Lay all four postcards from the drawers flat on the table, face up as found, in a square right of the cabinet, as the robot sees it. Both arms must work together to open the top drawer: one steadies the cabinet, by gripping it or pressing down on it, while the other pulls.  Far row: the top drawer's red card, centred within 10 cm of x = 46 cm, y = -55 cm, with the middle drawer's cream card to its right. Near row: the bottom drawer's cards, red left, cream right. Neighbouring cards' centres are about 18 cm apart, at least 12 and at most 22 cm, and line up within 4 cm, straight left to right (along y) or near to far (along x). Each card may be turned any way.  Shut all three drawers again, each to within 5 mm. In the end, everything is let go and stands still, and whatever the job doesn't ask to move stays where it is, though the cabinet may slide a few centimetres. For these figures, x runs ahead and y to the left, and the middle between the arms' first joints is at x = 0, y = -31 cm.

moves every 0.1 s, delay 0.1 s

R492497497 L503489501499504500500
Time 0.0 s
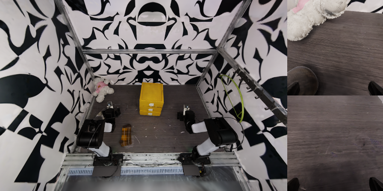C551 R592716377517553583598484490090 L429708380477543587597503524089

R484494494501500501500 L506479501499508500500
R473488490502500501500 L512452503499518501500
R468482487504501502500 L517429507499526502500
R467482484504503502500 L525414507496534503500
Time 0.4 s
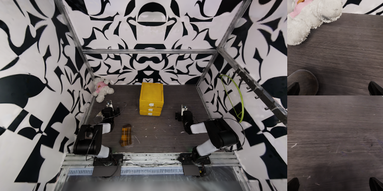C551 R585714376514552584599485493090 L430699380484543589599503516089

R469484482502505502500 L532416502492540504500
R471487481501506502500 L544429497486545504500
R472485482502507502500 L552440493483549504500
R472480486504508502500 L567455493482552504500
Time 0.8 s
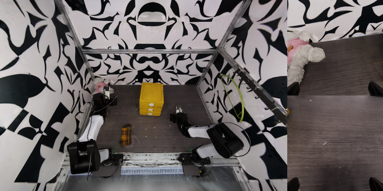C551 R571709370509551586599487497090 L436664387513539591598508483089

R471478487505508503500 L575467493482552504500
R472477487505508503500 L587488493483552504500
R472477487505508503500 L597497493485552503500
R472477487505508502500 L599507494487549503500
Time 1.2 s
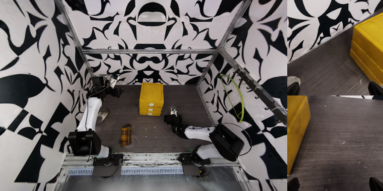C551 R558704365508548587599489497090 L457649392550551570578509438089

R472477487505508502500 L596511496489545502500
R473480486504507501500 L590513497490543502500
R474483485503507500500 L585513497491541502500
R474483485504507500500 L563522494493531501500
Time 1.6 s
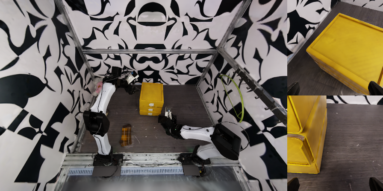C551 R544697361506545589600494496090 L489651397573558536542504409089

R472482485504507500500 L543534487493522500500
R472482485505506500500 L519538481492513500500
R473481486505506500500 L508532489496507499500
R474481486505506499500 L504526494499504498500
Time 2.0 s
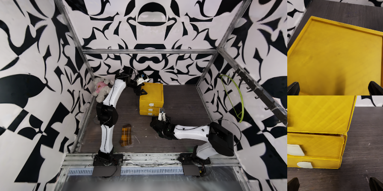C551 R531692356505543590600497496090 L503662396577562516521498402089

R473481486505506499500 L504514497502503497500
R472481486505505499500 L501506497502502498500
R472481485506505499500 L500511497
R479483487506505498500 L500510496
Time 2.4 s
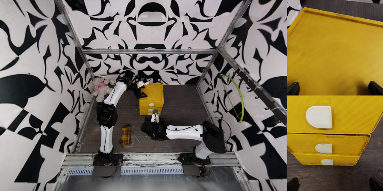C551 R518687351504542591600500496090 L504667396579560515518500402089

R484485489506505497500 L499509494
R496489494505505496500 L499509494496500501500
R503492498504504496500 L498509494496499502500
R508494500504503496500 L497509495496499502500
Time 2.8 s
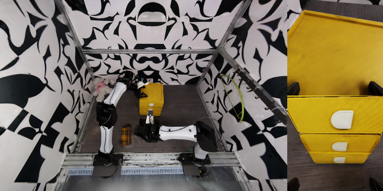C551 R510684348505540591600501494090 L504668396580558515518501402089

R507494500504503497500 L497509495496499502500
R506494500504503497500 L497508495496499502500
R506494500504502497500 L498508495496500502500
R504494500503502498500 L497508496496500502500
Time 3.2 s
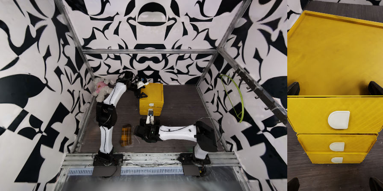C551 R511684348507539592600500492090 L504668396580557516518501402089

R501496500 L497508496497500502500
R500497500 L498508496497500502500
L498507496497500502500
L499507497497500502500
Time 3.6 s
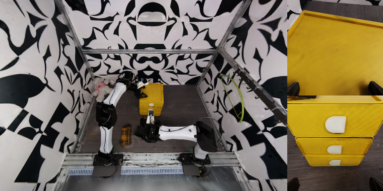C551 R512682348509537593600499491090 L504668396580557515518501402089

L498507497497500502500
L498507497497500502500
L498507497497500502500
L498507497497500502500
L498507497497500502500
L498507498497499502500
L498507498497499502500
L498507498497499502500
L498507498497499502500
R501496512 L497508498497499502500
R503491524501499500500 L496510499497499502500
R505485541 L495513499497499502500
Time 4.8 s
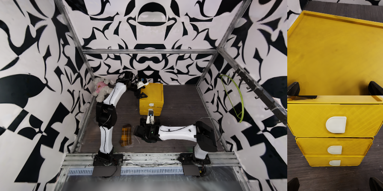C551 R512682349509536593600498491090 L504668395580557515517501402089

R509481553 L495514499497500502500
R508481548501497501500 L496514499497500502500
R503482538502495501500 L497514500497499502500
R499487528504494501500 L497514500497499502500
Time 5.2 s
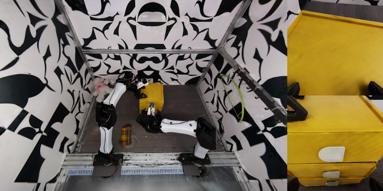C551 R515680363512536593599497488090 L504668395581557515517501401089

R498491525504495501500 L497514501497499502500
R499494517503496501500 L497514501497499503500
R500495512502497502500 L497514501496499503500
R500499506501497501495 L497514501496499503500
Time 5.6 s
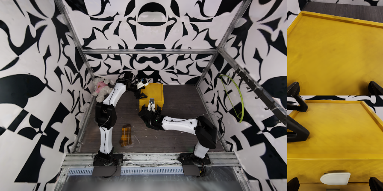C551 R514677370509532594600498491090 L504668395581557515517502401089

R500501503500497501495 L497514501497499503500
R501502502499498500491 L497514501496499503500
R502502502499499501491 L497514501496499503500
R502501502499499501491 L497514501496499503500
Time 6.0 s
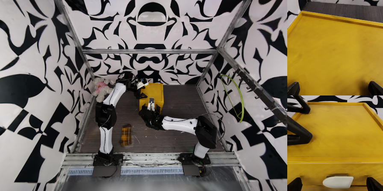C551 R514676371508532595600498492081 L504668395581557515517502401089

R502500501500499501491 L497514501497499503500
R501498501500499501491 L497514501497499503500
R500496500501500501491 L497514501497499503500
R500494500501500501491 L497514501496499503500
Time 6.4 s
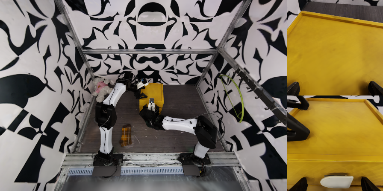C551 R514678372507533594600497493068 L504668395581557515517502401089

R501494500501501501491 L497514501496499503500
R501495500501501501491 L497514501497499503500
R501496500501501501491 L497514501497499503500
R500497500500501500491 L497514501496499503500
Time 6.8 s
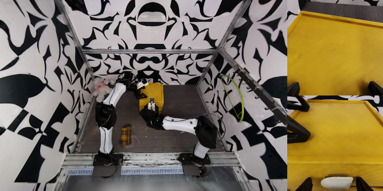C551 R514677372507532594600498494054 L504668395581557515517502401089

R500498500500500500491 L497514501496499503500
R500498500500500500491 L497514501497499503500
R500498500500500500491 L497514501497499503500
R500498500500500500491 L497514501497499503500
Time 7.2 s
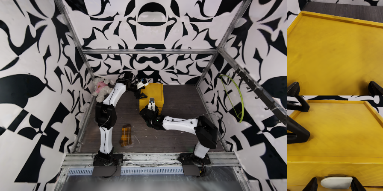C551 R514677371507532594600498493041 L504668395581557515517502401089

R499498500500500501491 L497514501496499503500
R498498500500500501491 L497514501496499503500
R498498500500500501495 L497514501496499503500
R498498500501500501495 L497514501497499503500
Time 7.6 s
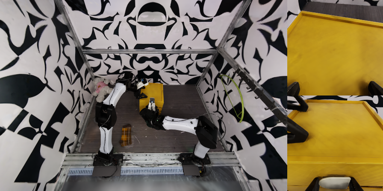C551 R515677371508532594600497493037 L504668395581557515517502401089

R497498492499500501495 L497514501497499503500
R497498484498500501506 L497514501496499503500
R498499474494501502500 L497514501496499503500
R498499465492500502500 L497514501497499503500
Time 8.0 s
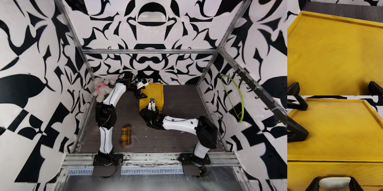C551 R515677370508534594600497493038 L504668395581557515517502401089

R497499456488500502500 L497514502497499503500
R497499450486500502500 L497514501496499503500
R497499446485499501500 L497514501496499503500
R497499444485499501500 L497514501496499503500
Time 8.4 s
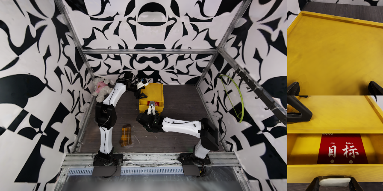C551 R514677358508544589600498491038 L504668395581557515517502401089

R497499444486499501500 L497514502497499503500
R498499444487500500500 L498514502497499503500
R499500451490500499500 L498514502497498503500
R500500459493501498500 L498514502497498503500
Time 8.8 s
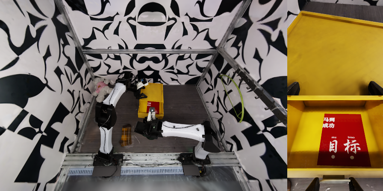C551 R512677341505558581600501493037 L504668394581557514516502401089

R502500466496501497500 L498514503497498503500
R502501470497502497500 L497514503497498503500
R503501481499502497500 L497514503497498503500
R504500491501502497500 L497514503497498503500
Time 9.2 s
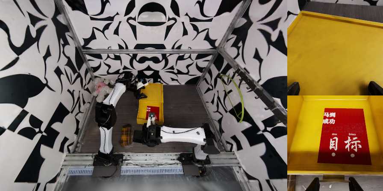C551 R510677330504565576600501494037 L504668394581557514516502401089

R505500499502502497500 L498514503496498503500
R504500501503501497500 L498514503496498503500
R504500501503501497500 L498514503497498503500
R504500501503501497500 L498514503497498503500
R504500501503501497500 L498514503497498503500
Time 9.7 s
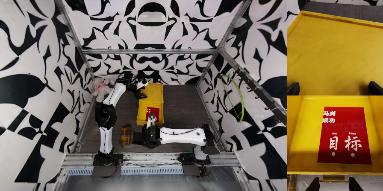C551 R510677328504566575600501493037 L504668394581557514516502401089

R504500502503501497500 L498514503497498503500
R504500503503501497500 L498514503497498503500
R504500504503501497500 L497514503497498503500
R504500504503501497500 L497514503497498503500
